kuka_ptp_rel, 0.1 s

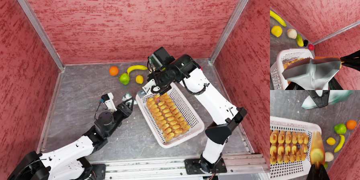R joints 38 105 123 -83 -5 -87, 308 -45 283, 28 32 -90, 75 52 42, 5. L joints -46 63 24 35 -12 -63, 276 62 227, 82 -57 -7, -22 -43 88, 41. Camera -107 44 890, 56 -1 -83, -5 -100 -2

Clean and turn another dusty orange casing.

R: PTP_REL {A1 -1.19, A2 1.16, A3 -0.08, A4 -0.66, A5 0.26, A6 0.64}
R: GRIP(0.0)
L: PTP_REL {A1 -0.05, A2 0.04, A3 -0.04, A4 0.06, A5 -0.05, A6 -0.01}
L: GRIP(30.0)
